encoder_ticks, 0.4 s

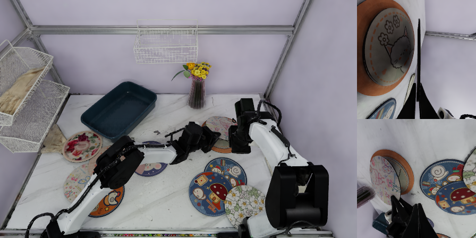R joints 1 86 66 -55 -1 93, 316 -287 131, 26 3 -97, -97 3 -26, 0. L joints -53 144 101 26 3 -93, 407 -243 79, 53 -79 -31, 24 -21 95, 2. Camera -129 -74 824, 64 1 -76, 0 -100 0
2062,3022,2802,1419,2033,3111,0,1446,3691,3193,2340,2080,986,2

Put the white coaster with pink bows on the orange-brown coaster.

2061,3022,2800,1421,2033,3115,0,1451,3720,3250,2222,2086,967,19
